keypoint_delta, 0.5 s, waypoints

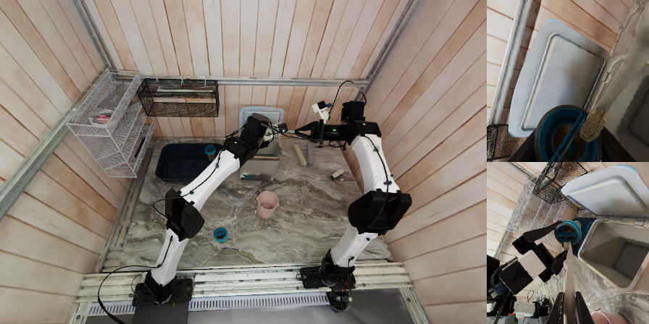R 224 511 549, -89 31 33, 44 79 42, 9. L 85 549 601, 26 40 88, 37 80 -47, 56. Camera 865, 2 79 62, 100 -3 0

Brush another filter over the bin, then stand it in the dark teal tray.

R499500499503504501494490493 L504498496482463523512528483
